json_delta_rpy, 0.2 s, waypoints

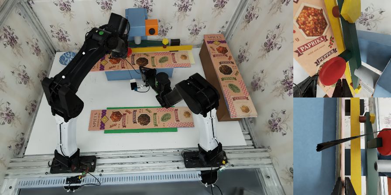R 456 -21 146, 84 54 -2, 2 0 100, 4. L 484 55 267, 64 -17 -75, 73 -17 66, 0. Camera -145 -25 840, 52 -2 -86, -4 -100 0

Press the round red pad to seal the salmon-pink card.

{"right": {"position": {"x": 8.7, "y": -4.8, "z": -9.7}, "rotation": {"roll": 0.1, "pitch": 1.5, "yaw": -2.0}, "grip": 0.00}, "left": {"position": {"x": 6.5, "y": -3.6, "z": -16.3}, "rotation": {"roll": -1.2, "pitch": -2.1, "yaw": 0.0}}}
